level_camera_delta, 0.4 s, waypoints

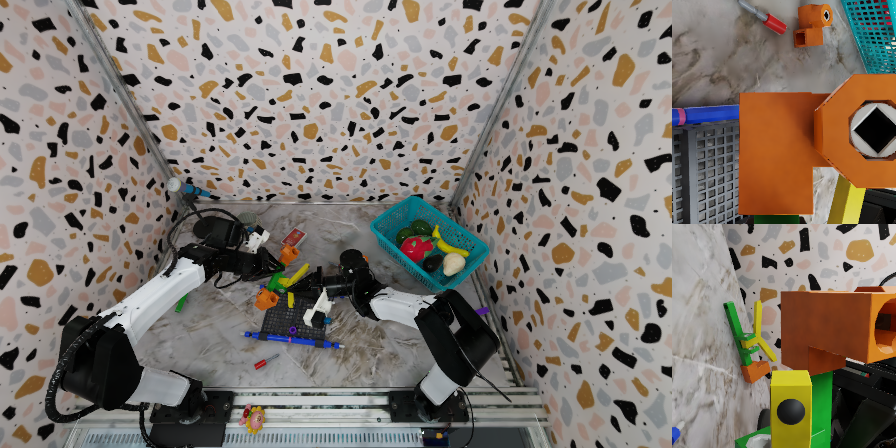R -108 694 352, -99 15 -5, -16 -97 20, 10. L -153 699 422, 72 66 24, 68 -73 -5, 16. Camera 889, 1 76 64, 100 -1 0

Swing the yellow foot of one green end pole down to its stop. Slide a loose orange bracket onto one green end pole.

R502495500505502511490 L498497499492494455484
